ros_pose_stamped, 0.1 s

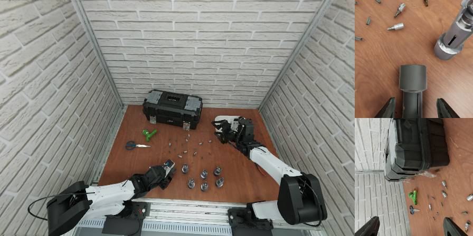R 398 -145 205, 65 64 -39, -21 -35 -91, 80. L 181 111 39, 54 -45 -71, -64 -77 0, 46. Camera -93 37 870, 64 5 -77, 6 -100 -1
right_pose: {position: {x: 0.3982, y: -0.1446, z: 0.2048}, orientation: {x: -0.786, y: 0.282, z: -0.239, w: 0.496}}
right_gripper: {position: 0.0796}
left_pose: {position: {x: 0.1813, y: 0.1107, z: 0.0392}, orientation: {x: 0.868, y: -0.316, z: 0.360, w: 0.129}}
left_gripper: {position: 0.0459}

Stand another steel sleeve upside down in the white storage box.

right_pose: {position: {x: 0.3983, y: -0.1446, z: 0.2047}, orientation: {x: -0.786, y: 0.281, z: -0.239, w: 0.496}}
right_gripper: {position: 0.0800}
left_pose: {position: {x: 0.1849, y: 0.1104, z: 0.0238}, orientation: {x: 0.862, y: -0.324, z: 0.363, w: 0.139}}
left_gripper: {position: 0.0464}
